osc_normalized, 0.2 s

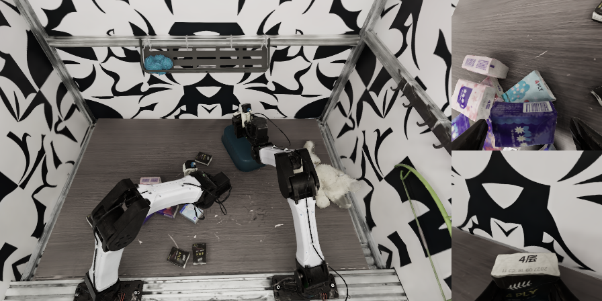R 643 -132 119, 91 37 -17, 38 -93 1, 38. L 321 96 65, 53 48 -70, 28 -88 -39, 87. Camera -117 -31 879, 61 -4 -79, -4 -100 2

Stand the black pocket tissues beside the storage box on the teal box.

[0.000, 0.000, 0.000, 0.000, 0.000, 0.000, 0.26, -0.010, 0.049, -0.043, 0.005, 0.012, -0.006, -1.00]
